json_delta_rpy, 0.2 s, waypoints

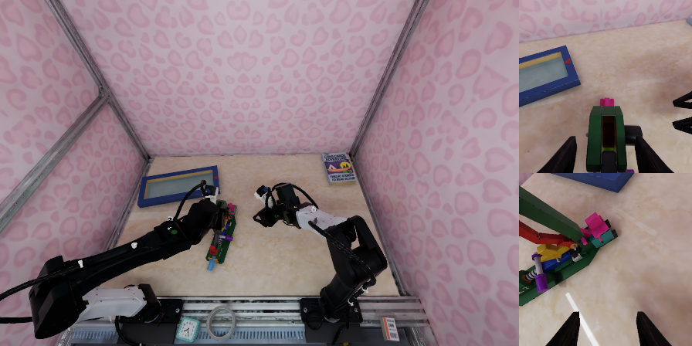R 328 -67 87, 29 68 -67, 74 -61 -29, 53. L 299 89 189, 80 -18 -57, -22 -98 0, 55. Camera -114 -80 884, 64 1 -77, 0 -100 -2

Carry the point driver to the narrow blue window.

{"right": {"position": {"x": -0.2, "y": 0.0, "z": -0.2}, "grip": 0.56}, "left": {"position": {"x": 0.1, "y": -1.0, "z": -1.5}, "rotation": {"roll": 0.3, "pitch": 0.1, "yaw": -0.1}}}
